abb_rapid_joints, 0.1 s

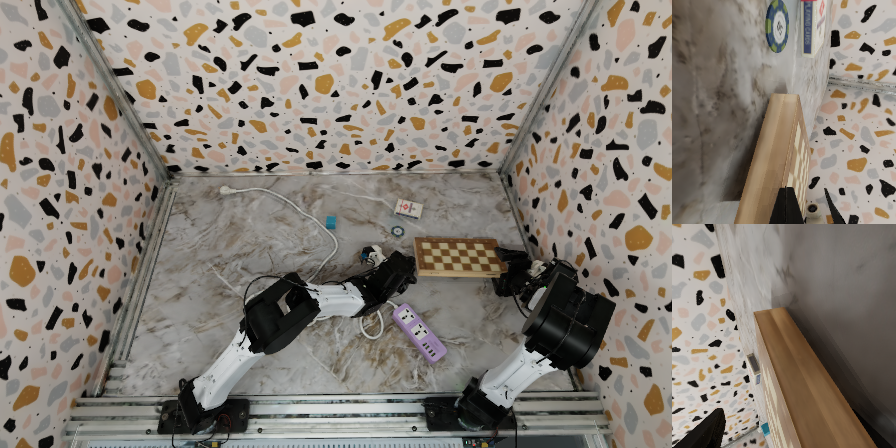R joints -39 104 40 19 -46 62, 371 -449 47, 83 24 -50, -51 -1 -86, 78. L joints -59 138 90 23 -17 -102, 377 -211 56, 70 -58 -41, 37 -20 91, 0. Camera -122 -4 964, 57 0 -82, -1 -100 -1
T_ROB_R: MoveAbsJ [-39.5,104.1,39.7,19.2,-45.5,62.1], vmax, fine, tool0;
T_ROB_R: g_MoveTo 77.7;
T_ROB_L: MoveAbsJ [-58.6,137.8,89.6,22.8,-16.9,-102.5], vmax, fine, tool0;
T_ROB_L: g_MoveTo 0.0;

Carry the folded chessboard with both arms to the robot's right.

T_ROB_R: MoveAbsJ [-40.2,101.3,39.5,13.2,-43.8,52.4], vmax, fine, tool0;
T_ROB_R: g_MoveTo 79.6;
T_ROB_L: MoveAbsJ [-57.9,136.0,88.9,21.4,-12.7,-95.4], vmax, fine, tool0;
